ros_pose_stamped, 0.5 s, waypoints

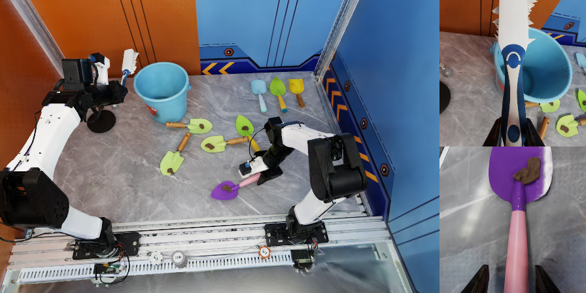R 201 -201 34, -16 40 -90, 93 36 0, 43. L 425 238 263, 73 -28 -63, -13 -95 28, 22. Camera -188 -42 878, 53 -3 -85, -6 -100 0
right_pose: {position: {x: 0.2014, y: -0.2005, z: 0.0341}, orientation: {x: -0.551, y: -0.805, z: -0.124, w: 0.182}}
right_gripper: {position: 0.0428}
left_pose: {position: {x: 0.4251, y: 0.2379, z: 0.2629}, orientation: {x: 0.902, y: 0.000, z: 0.403, w: 0.156}}
left_gripper: {position: 0.0218}

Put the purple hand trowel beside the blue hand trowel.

right_pose: {position: {x: 0.2038, y: -0.1949, z: 0.0164}, orientation: {x: -0.555, y: -0.802, z: -0.125, w: 0.182}}
right_gripper: {position: 0.0438}
left_pose: {position: {x: 0.4250, y: 0.2379, z: 0.2628}, orientation: {x: 0.902, y: 0.000, z: 0.403, w: 0.156}}
left_gripper: {position: 0.0000}
